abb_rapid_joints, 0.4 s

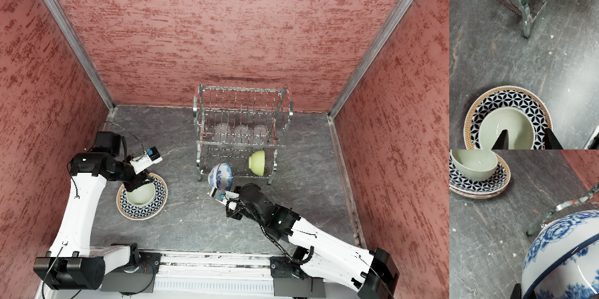R joints 56 62 42 -13 2 -22, 204 -19 198, 51 67 -54, 86 -37 35, 4. L joints 2 73 77 -78 25 54, 247 240 234, 26 -41 -87, -83 -56 2, 29. Camera -81 -11 991, 51 -1 -86, 3 -100 3
T_ROB_R: MoveAbsJ [55.7,62.2,42.2,-12.6,1.9,-22.1], vmax, fine, tool0;
T_ROB_R: g_MoveTo 3.9;
T_ROB_L: MoveAbsJ [1.7,73.3,77.1,-78.1,24.8,53.6], vmax, fine, tool0;
T_ROB_L: g_MoveTo 29.1;

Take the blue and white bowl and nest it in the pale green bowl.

T_ROB_R: MoveAbsJ [71.1,78.5,52.3,-20.8,31.2,-43.1], vmax, fine, tool0;
T_ROB_R: g_MoveTo 0.0;
T_ROB_L: MoveAbsJ [-16.1,71.0,85.8,-79.2,16.6,34.4], vmax, fine, tool0;
T_ROB_L: g_MoveTo 29.6;
